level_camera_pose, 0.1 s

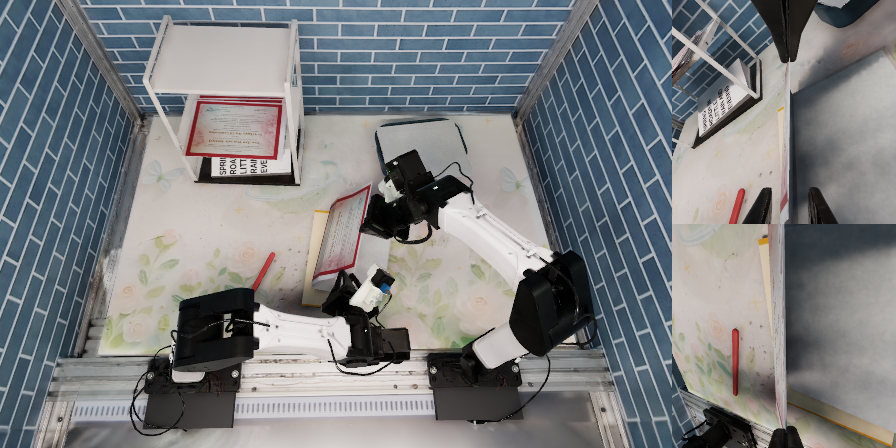R 79 803 408, -56 82 10, 80 57 -17, 0. L 39 831 303, -6 34 94, 79 59 -16, 22. Camera 963, 2 89 46, 100 -2 0
R520701352444582510580557483000 L510708326494534594579559484022

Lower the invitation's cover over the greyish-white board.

R520701352444582511580557484000
